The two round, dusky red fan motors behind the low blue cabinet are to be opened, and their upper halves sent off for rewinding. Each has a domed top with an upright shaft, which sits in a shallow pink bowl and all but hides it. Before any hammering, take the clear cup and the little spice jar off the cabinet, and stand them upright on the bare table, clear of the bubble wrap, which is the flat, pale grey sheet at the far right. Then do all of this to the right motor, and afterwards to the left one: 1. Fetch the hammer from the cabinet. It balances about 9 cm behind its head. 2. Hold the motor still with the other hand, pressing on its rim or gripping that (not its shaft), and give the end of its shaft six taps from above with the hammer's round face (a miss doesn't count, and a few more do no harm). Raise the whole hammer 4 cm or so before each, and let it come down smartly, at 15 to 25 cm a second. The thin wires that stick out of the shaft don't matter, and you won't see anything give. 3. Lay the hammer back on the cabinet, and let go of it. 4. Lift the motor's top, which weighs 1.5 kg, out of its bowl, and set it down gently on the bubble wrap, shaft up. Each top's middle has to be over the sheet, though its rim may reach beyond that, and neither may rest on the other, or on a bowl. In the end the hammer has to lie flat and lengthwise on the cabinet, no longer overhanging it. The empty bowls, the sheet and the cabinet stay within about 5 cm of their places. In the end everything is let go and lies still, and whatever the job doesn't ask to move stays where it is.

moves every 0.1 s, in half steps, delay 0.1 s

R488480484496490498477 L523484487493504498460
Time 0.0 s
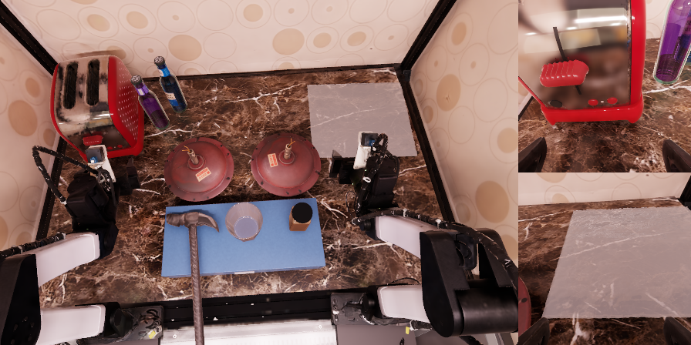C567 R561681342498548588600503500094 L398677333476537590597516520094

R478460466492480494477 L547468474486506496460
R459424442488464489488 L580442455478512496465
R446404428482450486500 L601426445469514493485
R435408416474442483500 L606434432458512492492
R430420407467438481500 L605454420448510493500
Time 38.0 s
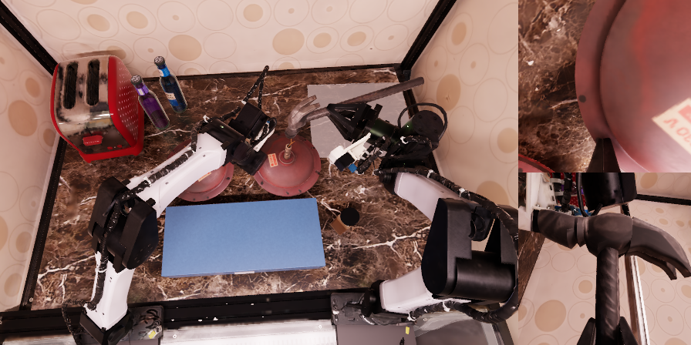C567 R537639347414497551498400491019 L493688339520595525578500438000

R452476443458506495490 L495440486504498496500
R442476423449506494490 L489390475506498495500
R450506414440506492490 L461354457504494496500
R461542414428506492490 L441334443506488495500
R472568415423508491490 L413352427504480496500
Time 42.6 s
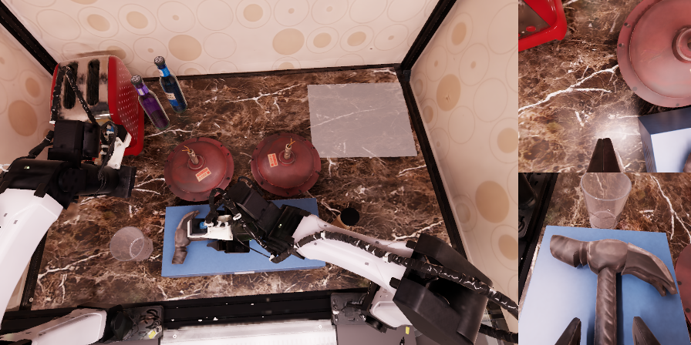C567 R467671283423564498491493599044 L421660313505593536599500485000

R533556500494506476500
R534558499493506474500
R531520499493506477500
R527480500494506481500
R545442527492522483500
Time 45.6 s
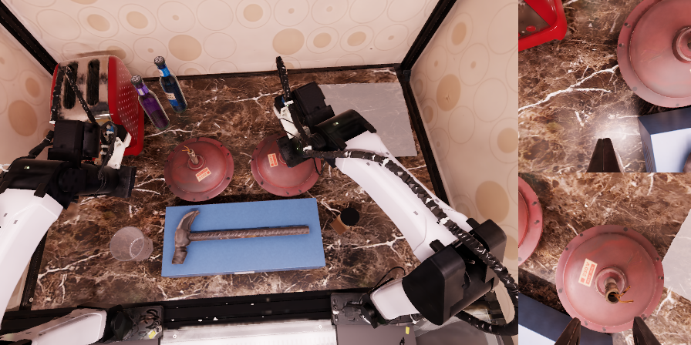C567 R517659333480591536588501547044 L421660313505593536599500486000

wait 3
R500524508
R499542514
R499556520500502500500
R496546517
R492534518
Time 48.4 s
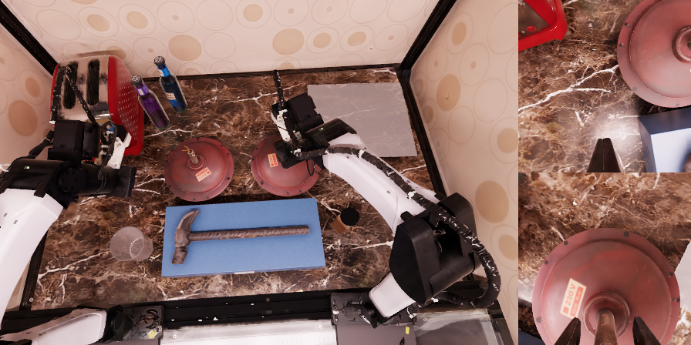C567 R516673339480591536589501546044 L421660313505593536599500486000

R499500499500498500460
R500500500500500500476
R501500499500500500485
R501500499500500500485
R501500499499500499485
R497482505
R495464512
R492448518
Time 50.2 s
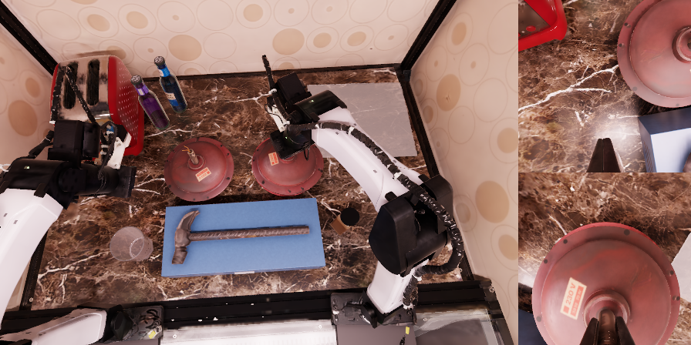C567 R515670339488597521589501545015 L421660313505593536599500486000

R476388543534500518490
R476392543534500518490
R479400540533500516490
R484414533529500514490
R489430523525500513490
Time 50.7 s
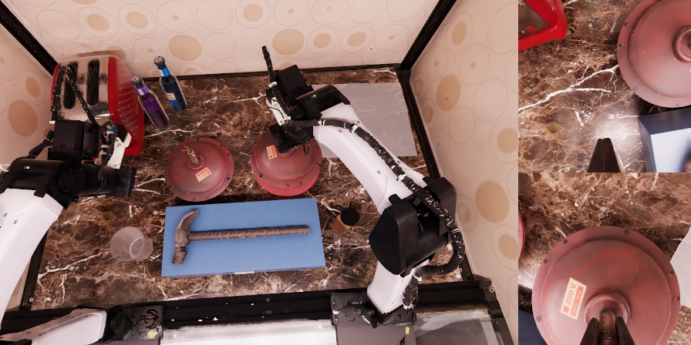C567 R514663343485595528589501545015 L421660313505593536599500486000

R492448518518500508490
R492472515511500506490
R494492514505500503490
R495504510
R497508505
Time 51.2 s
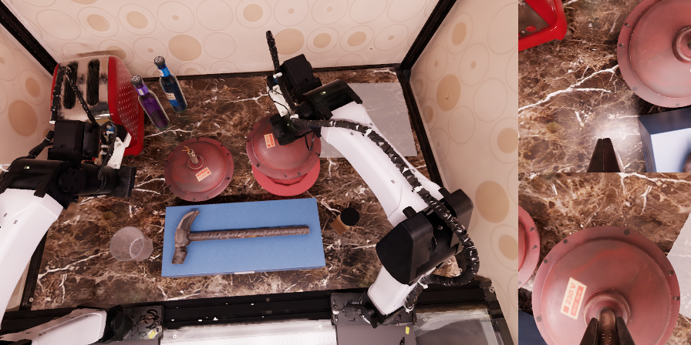C567 R513656344481592534589501545015 L421660313505593536599500486000

R497508505
R526506511501508501490
R556506517501514501490
R582508520500522500490
R600508518501526499490
R604504512500526497490
R596502505500522497490
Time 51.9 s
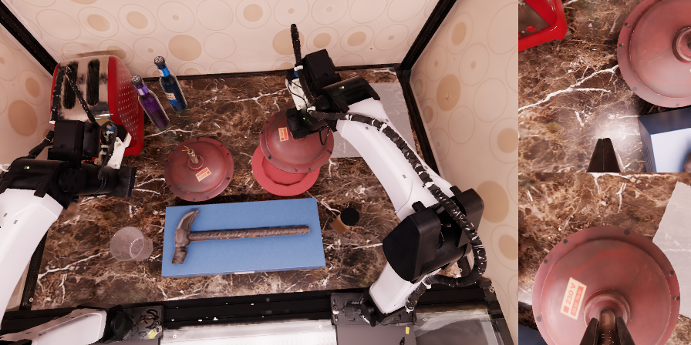C567 R527657349486592537594501533015 L421660313505593536599500486000

R589500506500522500490
R586502503500520500490
R585506505499520501490
R586508503499520501490
R586510506499520501490
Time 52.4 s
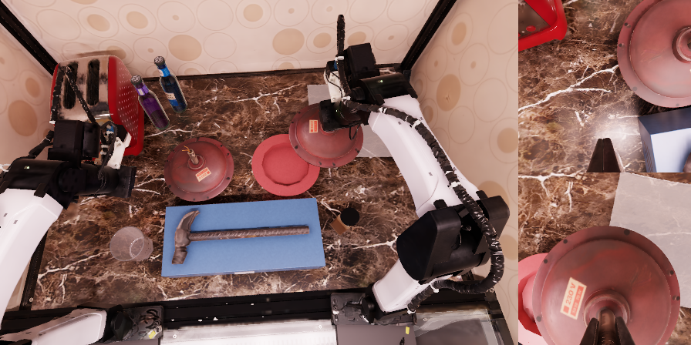C567 R546656353493592540599500517015 L421660313505593536599500486000

R585510505499520501490
R583512506499518501490
R582512507499518501490
R582514510499518501490
R580518514499518501490
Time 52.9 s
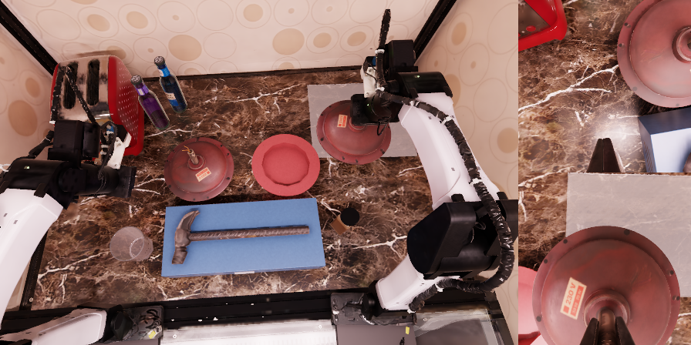C567 R565656355500592540600500500015 L421660313505593536599500486000

R580520520499518501490
R579524526499518501490
R579536531499518501490
R579550531499518501490
R578560530497518503490
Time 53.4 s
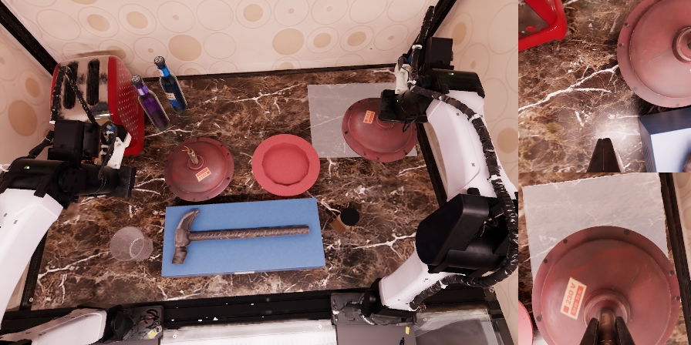C567 R582657357506591541599500485015 L421660313505593536599500486000

R552580526497512503490
R530588522497506503490
R510592518
R498594513496500504490
R494590508494498505490
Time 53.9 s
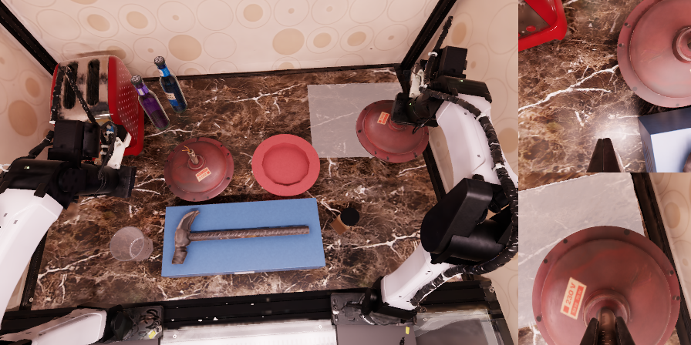C567 R591665359510590542598499478015 L421660313505593536599500486000

R495582507494498505490
R495572507496498504490
R495564507
R495560507
R497562505
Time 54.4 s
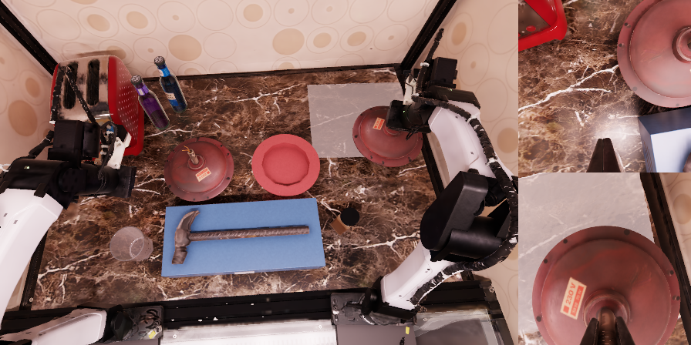C567 R591671360509590542598500479015 L421660313505593536599500486000

R496560504494500503490
R496564501493500504490
R494566500493500504490
R495564497493498504490
R495558497493498504490
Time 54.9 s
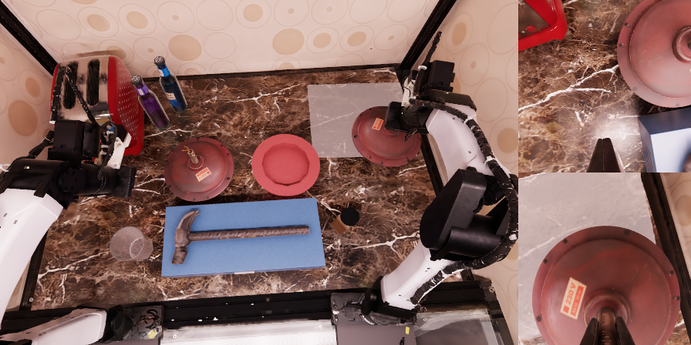C567 R591673360510590542598500479015 L421660313505593536599500486000

R495554497493498504490
R494550500493500504490
R494548500493500504490
R494548500493498504490
R495544497493498504490
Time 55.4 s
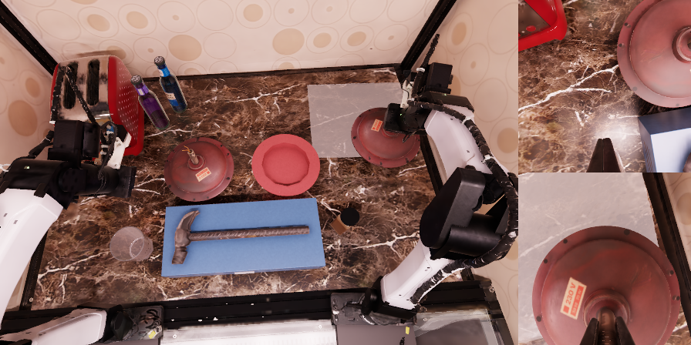C567 R591676361509590542598500479015 L421660313505593536599500486000

R495532494493498504490
R495518491494500503490
R495518491494500503490
R495518491494500503490
R495518491494498503537
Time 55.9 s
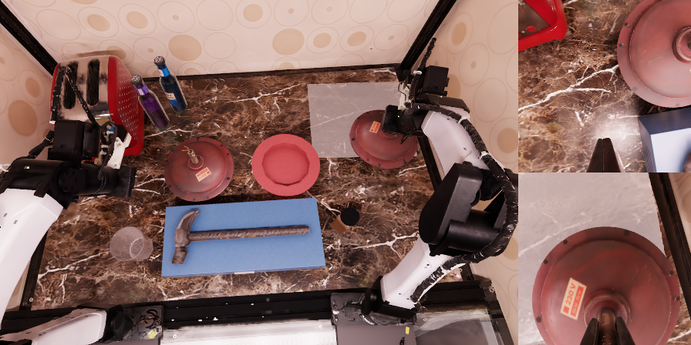C567 R591678361509591542598500479015 L421660313505593536599500486000

R495518491494498503537
R494522484491500502528
R490538456476500503500
R489544446470500505500
R490546444470500505500
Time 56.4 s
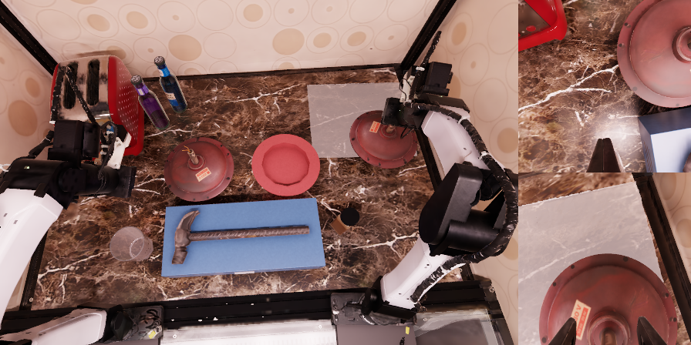C567 R592674367510585551598501479051 L421660313505593536599500486000

R487512431470500505500
R485476420474500504500
R458436398480490505500
R434402384487478504500
R395422374490460506500
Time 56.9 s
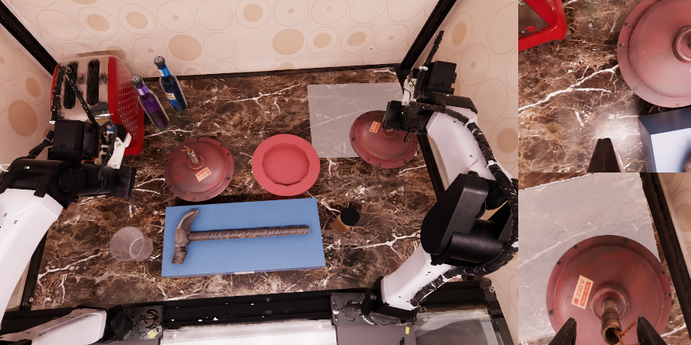C567 R588665358508587549598501482051 L421660313505593536599500486000

R370460372488446508500
R357506376484436509500
R356524384484432509500
R360526391487432509500
R363520394492432509500
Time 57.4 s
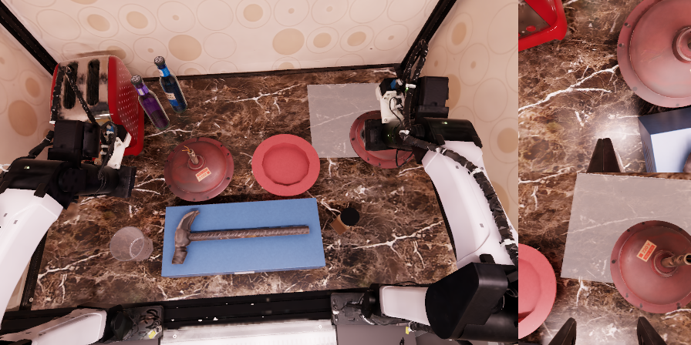C567 R561656339486585551598504520051 L421660313505593536599500486000

R363518397494432508500
R364520399495434510500
R365522403497434508500
R368524403497434508500
R371524406498434507500
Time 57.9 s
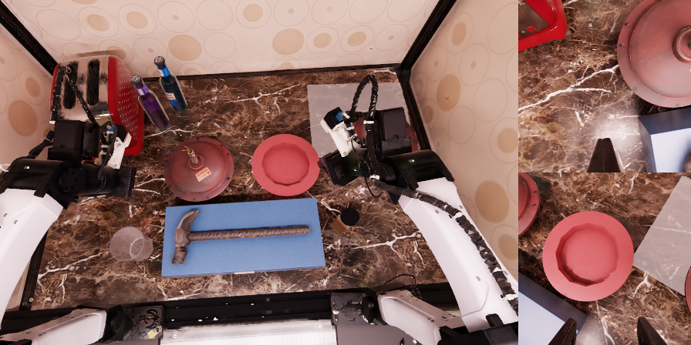C567 R533656321460582542579507561051 L421660313505593536599500486000

R372526408498436507500
R373530409500436506500
R375532411501438507500
R376534412503438506500
R377536414503438506500
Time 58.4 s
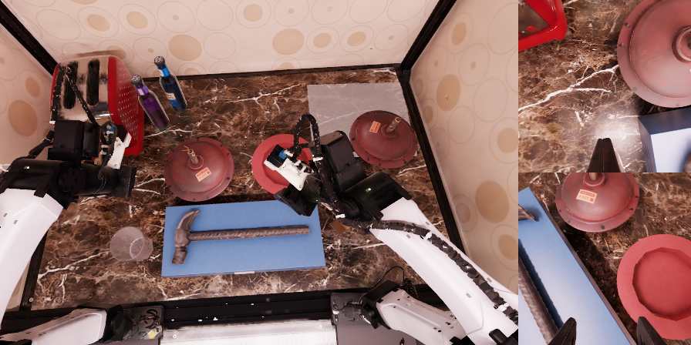C567 R505658304441576525545505589051 L421660313505593536599500486000

R376542415501438504500
R377548417500438503500
R391546423501444501500
R403538434501448501500
R426522453503460503500
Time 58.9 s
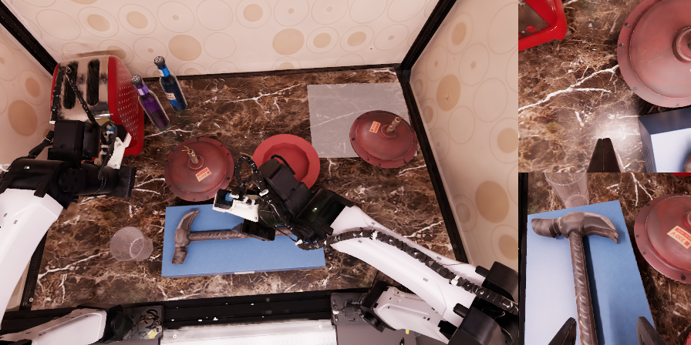C567 R481665288433574503507503600051 L421660313505593536599500486000

R442512468503470503500
R470510481499482501500
R488512487495488497500
R499514490493494495500
R500516492493496493500
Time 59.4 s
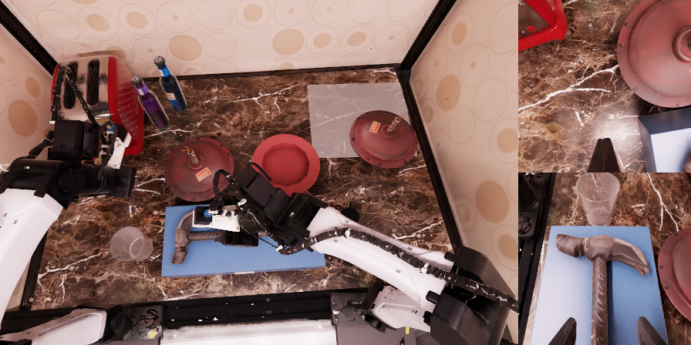C567 R474664285429571497495499600051 L421660313505593536599500486000

R503518492493496493500
R505518490492496491500
R505518490492496491500
R506514492493498493500
R507510493496498496500
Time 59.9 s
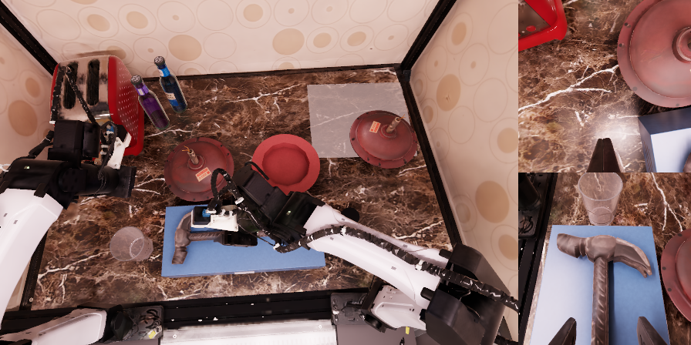C567 R473666284431572495494501600051 L421660313505593536599500486000

R506506495
R503504497
hold
hold
hold
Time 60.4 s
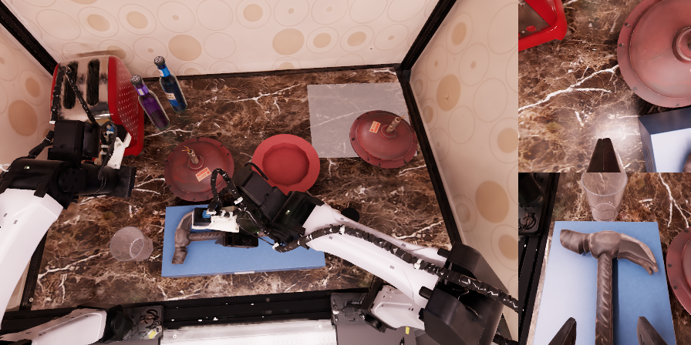C567 R474666284432573494493502600051 L421660313505593536599500486000

R496522498
R490538495500502500500
R488550495
R489540497
R487528504
R485522508503506503500
R487526506501506501500
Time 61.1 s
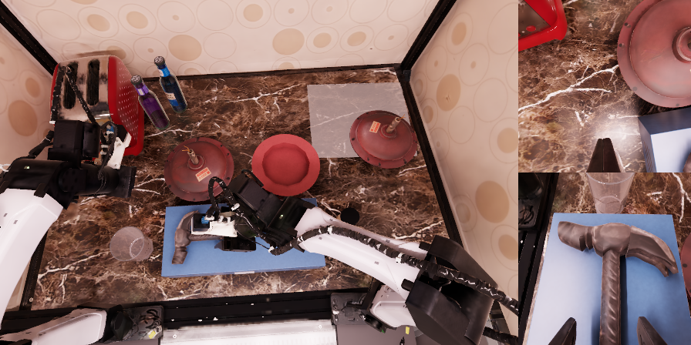C567 R472673282432573492491502600051 L421660313505593536599500486000

R491530505501506499500
R494528505503506500500
R494524505503506500500
R493526507503506500500
R494522508503506500500
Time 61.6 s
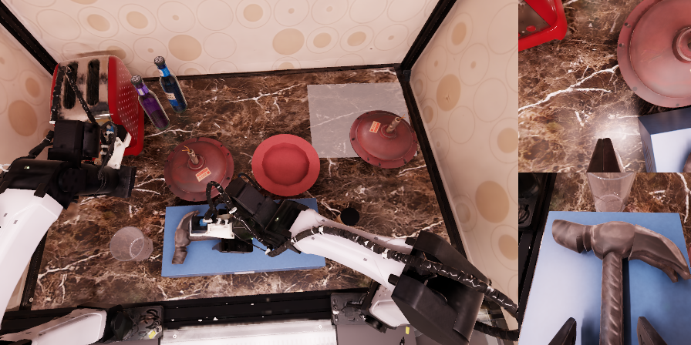C567 R470677282431572492491503600051 L421660313505593536599500486000

R497518508501506499500
R500514506501506499500
R500510506501506499500
R501510507501506499500
R503510506501506499500
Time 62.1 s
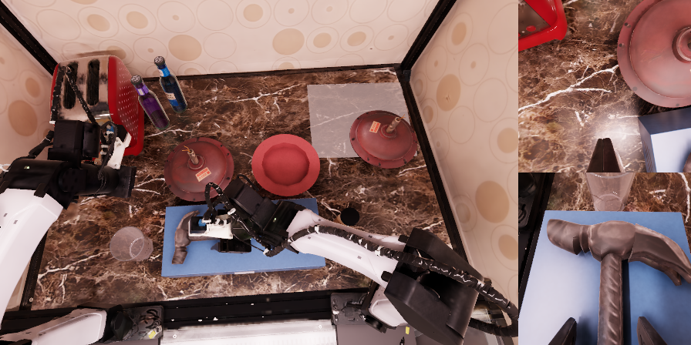C567 R470678282431572492492503600051 L421660313505593536599500486000

R501510504
R503508503
R500504503
hold
hold
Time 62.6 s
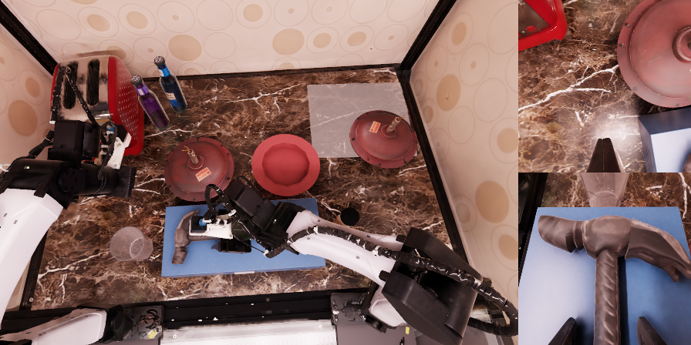C567 R470679283432573495494502600051 L421660313505593536599500486000

hold
hold
R501500499500500500460
R501500499500500500460
R501500499500500500468
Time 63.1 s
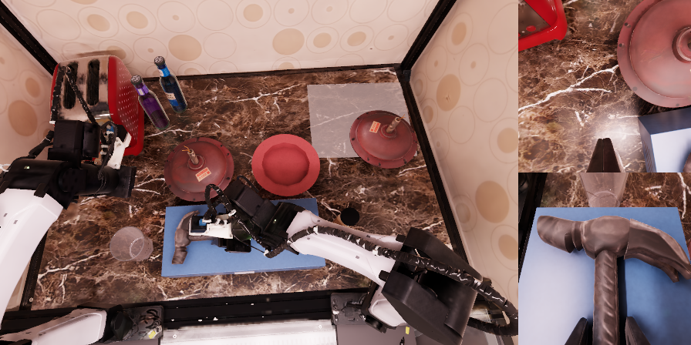C567 R470679283431573494494502600019 L421660313505593536599500486000

R500500500500500500481
R500500500500500500482
R500500500500500500482
R468434510511496525490
R436370522523490549490
R447322539530488551490
R458276559538484552490
R467270575548480554490
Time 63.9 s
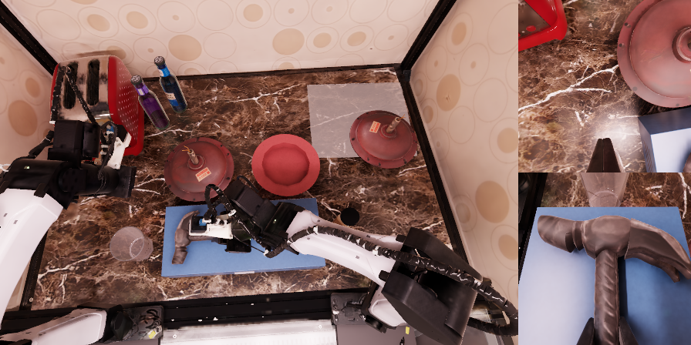C567 R470678283433574494493502600019 L421660313505593536599500486000

R474270588556478560490
R471298564550478560490
R466328531538478552490
R458346510531478547490 L504504504
R450346501527478548490 L508510509
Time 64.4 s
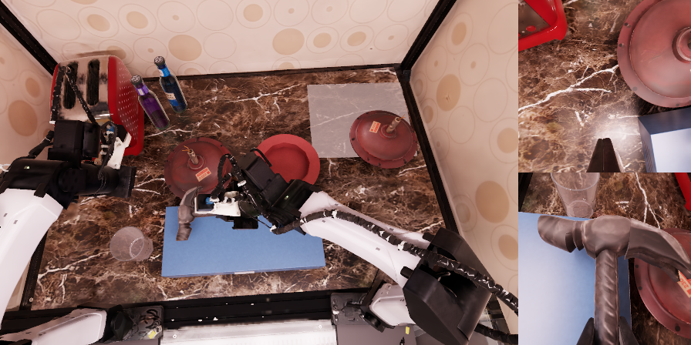C567 R474669295430572501491490599019 L421660313505593536599500486000

R446340505528480550490 L515516514
R446338508528482553490 L520524520
R447344510527484551490 L524528521
R454362509524486545490 L526528523
R477386537533484540490 L524526524
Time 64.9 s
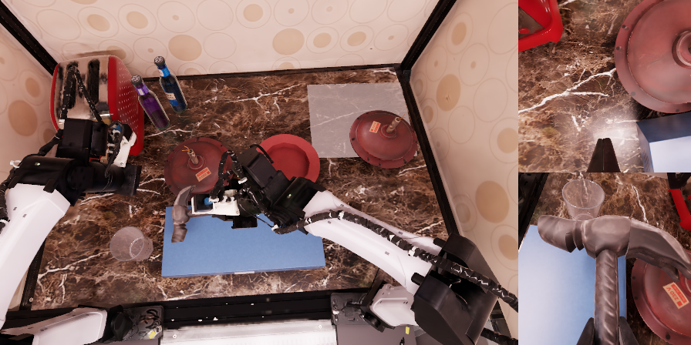C567 R471657294423563501487483598019 L424663315505594535599500486000

R503420567541484531490 L524526524
R533450600553484523490 L526528523
R555468633561486518490 L526528523
R552472639568484519490 L526528523
R536472631571478520490 L526528523
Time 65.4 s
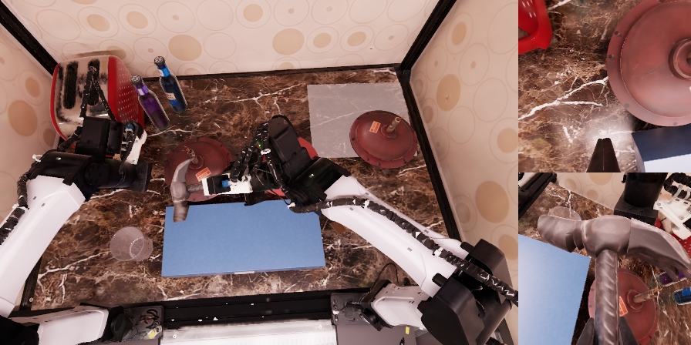C567 R478645311414550509483455588019 L427667319505593535599500486000

R512482615570472521490 L524530521
R498492603568468522490 L523532520
R483496593566466526490 L522532518
R474494588568468528490 L522534518
R467490583568470531490 L520534517
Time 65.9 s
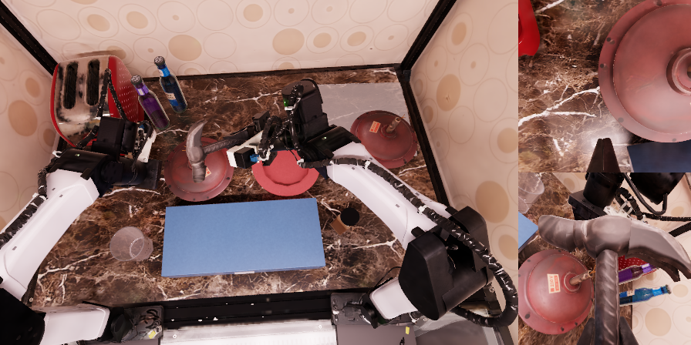C567 R479642331407534511479424561019 L431672322505594535599500486000

R463486584569472532490 L519536515
R463484584567472534490 L515538511
R464488583567474534490 L512540508
R469494573562478530490 L511536506
R475502565557482527490 L511532506
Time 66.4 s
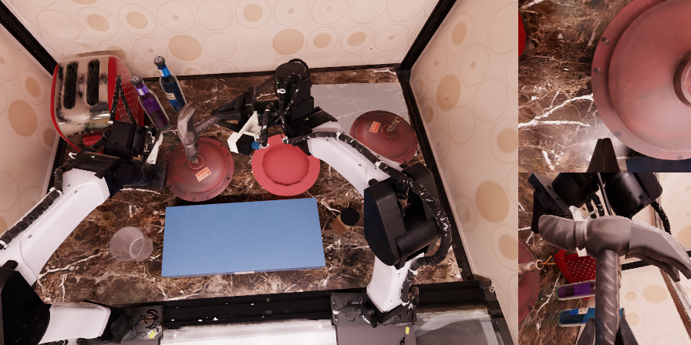C567 R471639345401512501488404525019 L432679323505594535599500486000

R477516550546488521490 L509526508
R475526541536494516490 L510524505
R479538527522500510490 L508520503
R480546523511508506490 L507518502
R486542523504512502490 L507514502
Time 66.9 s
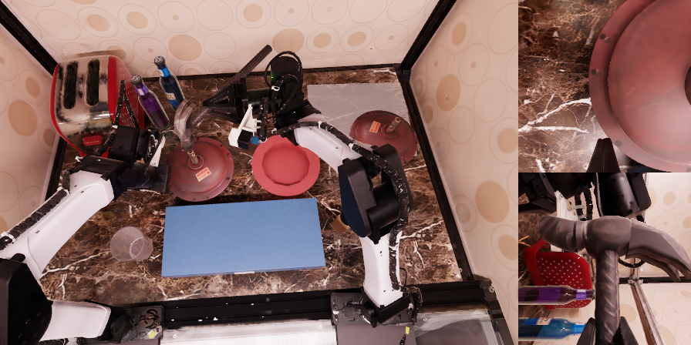C567 R467640349400502491498400503019 L432682324505593536599500486000

R489538523500514500490 L507512502
R491540526496514498490 L508510500
R495542531496516498490 L507512499
R498544534493518498490 L507510499
R498544537493518498490 L504506499
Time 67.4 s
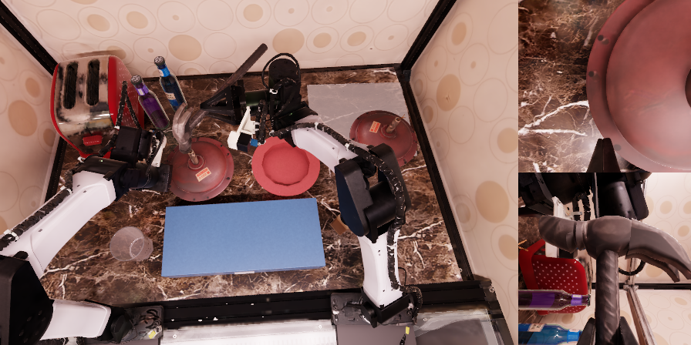C567 R466639348401501489500400499019 L433683324505593536599500486000

R498542534492518497490
R500536530490518495490
R502520523492516497490
R502508514496510498490
R504502507497506500490
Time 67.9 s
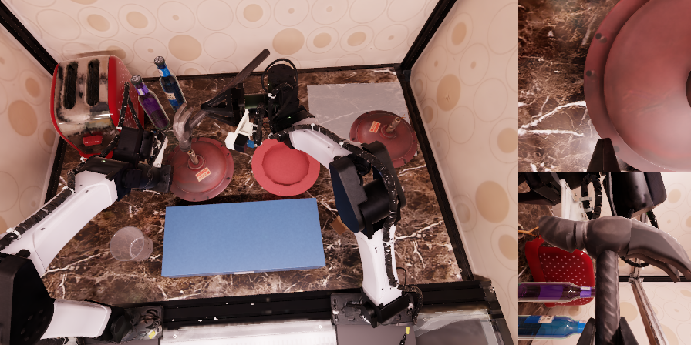C567 R465645352400502496498400502019 L433683324505593536599500486000

hold
hold
R502496496
R500492497
R500492497
